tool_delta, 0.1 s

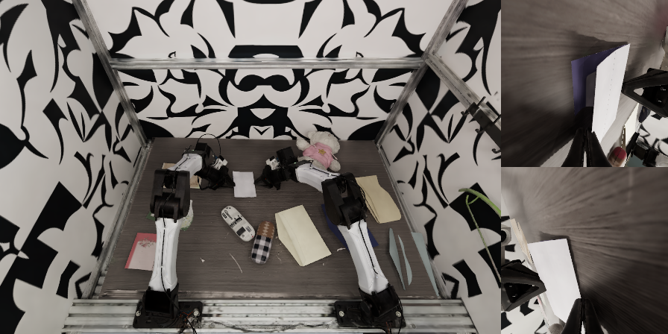R 37 893 621, -76 64 13, 63 77 -13, 0. L -69 888 604, 73 68 1, 68 -73 5, 0. Camera 904, 1 78 62, 100 -1 0

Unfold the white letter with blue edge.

R496500505498499500500 L508484481508505499500
